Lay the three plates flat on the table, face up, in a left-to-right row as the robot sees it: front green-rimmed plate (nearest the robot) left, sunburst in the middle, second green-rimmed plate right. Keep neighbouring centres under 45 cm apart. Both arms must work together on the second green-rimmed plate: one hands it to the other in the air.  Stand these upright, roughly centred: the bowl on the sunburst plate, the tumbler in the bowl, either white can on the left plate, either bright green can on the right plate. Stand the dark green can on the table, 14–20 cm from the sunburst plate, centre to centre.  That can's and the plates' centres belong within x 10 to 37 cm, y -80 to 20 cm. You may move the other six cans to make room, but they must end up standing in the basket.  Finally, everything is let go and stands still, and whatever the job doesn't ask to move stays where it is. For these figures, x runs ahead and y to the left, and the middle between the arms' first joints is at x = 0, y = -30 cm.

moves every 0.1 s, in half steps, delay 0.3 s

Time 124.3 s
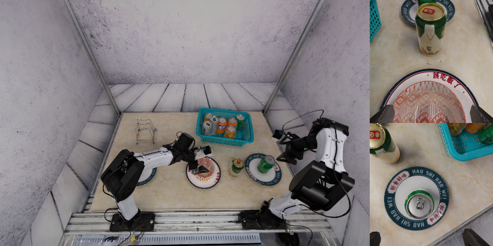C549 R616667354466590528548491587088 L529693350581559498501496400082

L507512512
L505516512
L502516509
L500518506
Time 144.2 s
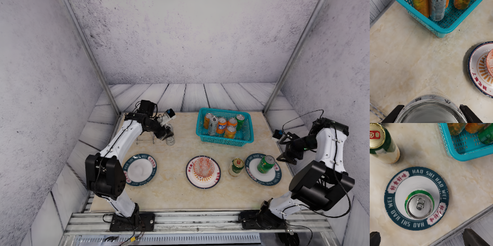C549 R616667354466590528548491587088 L476665384555576536554501416057

L456522432488512497490
L458520431490512497490
L459522427491514495490
L450528416489512495490
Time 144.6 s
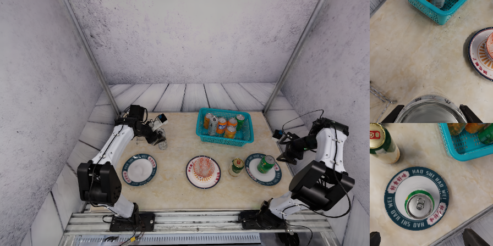C549 R616667354466590528548491587088 L465668378554576536553502416057

L461522428487510494490
L466522427487512494490
L466522425488514493490
L456528416488512493490
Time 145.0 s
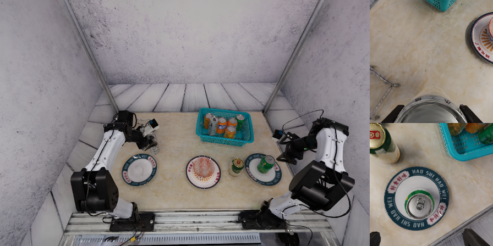C549 R616667354466590528548491587088 L455670372552577537554504416057

L471524424486512492490
L480522426486514490490
L484520429487514486490
L481528425486512484490
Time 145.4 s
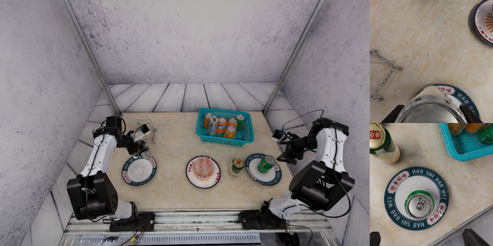C549 R616667354466590528548491587088 L444673366550578538554506416057

L476534425485510486490
L495548432486514484490
L512558441486514482490
L525558453487512480490
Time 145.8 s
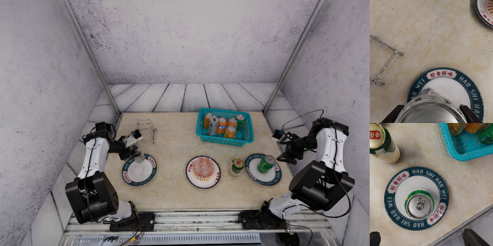C549 R616667354466590528548491587088 L435676361548579537553507416057

L530552465487510480490
L532530473489508480490
L531518477489506478490
L532510473487506478490
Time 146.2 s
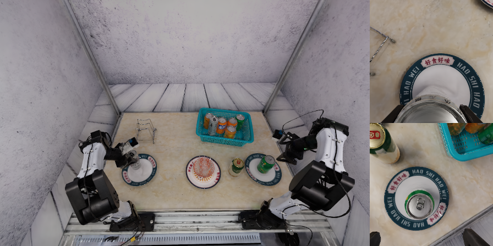C549 R616667354466590528548491587088 L432684356549580535551507414057

L535510470483504477490
L535512468481504476490
L535512468481504476490
L534518468483504479490
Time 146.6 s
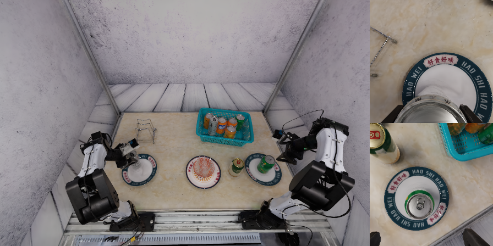C549 R616667354466590528548491587088 L432685358548579537549510414057

L527522470486502484490
L519520476489502489490
L512520485491502494490
L509512490493500494490
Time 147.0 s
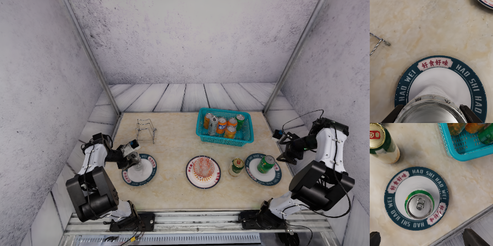C549 R616667354466590528548491587088 L434688356554577533549504413057

L509506490493500494490
L509502488493500494526
L509498488493500494526
L507500488493500496518
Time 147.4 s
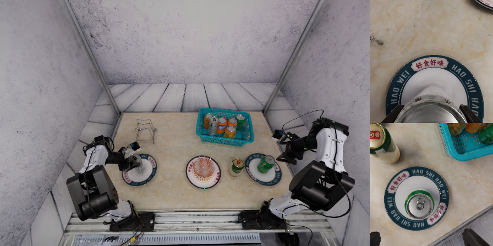C549 R616667354466590528548491587088 L435690355555577532548502413057

L504502485490500499500
L497488481489500501500
L493472481489500501500
L482444481493500502500
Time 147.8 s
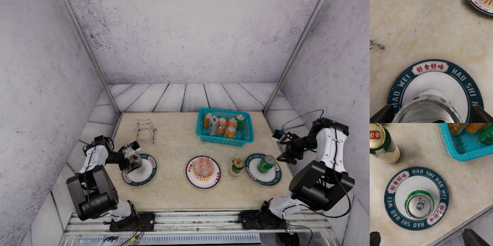C549 R616667354466590528548491587088 L436689355557575533548502413082

L479424478493500502500
L483410477493500504500
L494404476491502504500
L503432497491506510500
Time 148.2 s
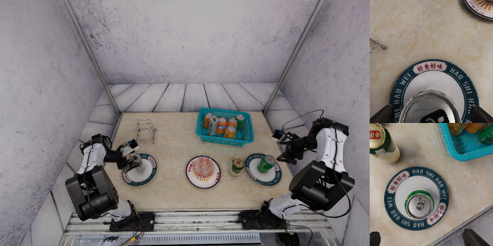C549 R616667354466590528548491587088 L433682355557575534549502413082

L506464516491506516500
L505496535489506524500
L501516550488506530500
L489522563493502535500
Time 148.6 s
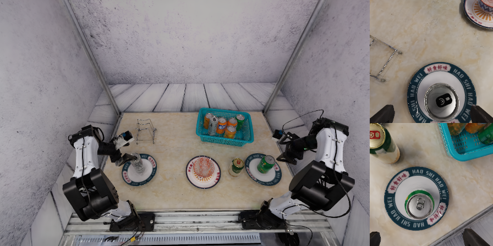C549 R616667354466590528548491587088 L432668358555575537547508412082

L481522570498500539500
L478520573500498539500
L478518575502498540500
L477518579504498540500
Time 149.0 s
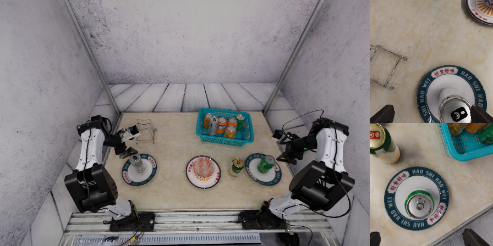C549 R616667354466590528548491587088 L435669367549581532540511409082

L477518579503498542500
L477516579505498543460
L476514581507498543460
L476514581508498541464
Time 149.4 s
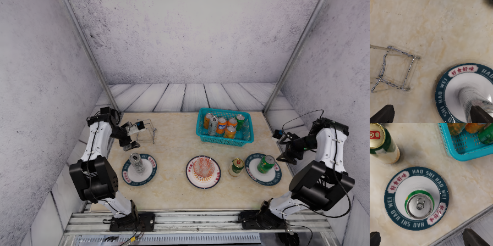C549 R616667354466590528548491587088 L436670378539586533534519408082

L476514581508496541485
L476514583508496541492
L478514581510496542500
L478512583510496542500
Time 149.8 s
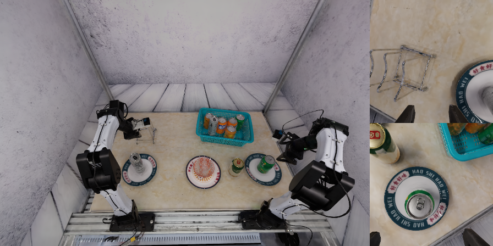C549 R616667354466590528548491587088 L436672390527589535527528408029

L477508577510496540500
L476506560509496536500
L476506550508496533500
L476504543506496531500
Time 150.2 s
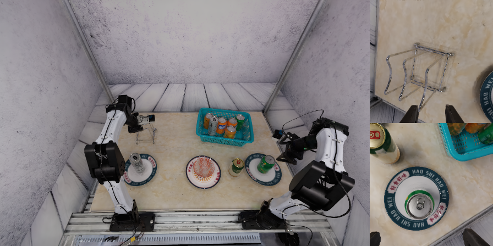C549 R616667354466590528548491587088 L437674402515591539520536409029

L479502546507496529500
L481504540506498524500
L481506532505496522500
L482504530505496522500
